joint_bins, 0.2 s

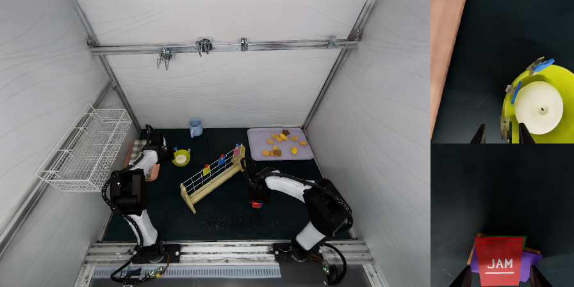R joints 33 95 55 -51 0 43, 220 -159 24, -1 0 -100, -17 -99 1, 49. L joints 1 106 75 -27 4 -14, 459 310 86, 51 -5 -86, 21 -96 18, 28. Camera -121 33 895, 64 1 -77, -1 -100 -2

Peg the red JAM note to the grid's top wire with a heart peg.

128 128 128 128 127 129 135 128 128 128 128 128 128 77
